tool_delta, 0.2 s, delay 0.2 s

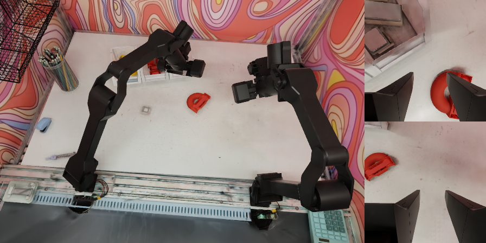R 258 612 454, -5 85 53, 97 -8 23, 31. L 32 714 602, 35 91 22, 89 -25 -39, 40. Camera 811, 2 88 47, 100 -2 0

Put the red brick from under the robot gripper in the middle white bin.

R500499500500500500501 L430572528514487536499
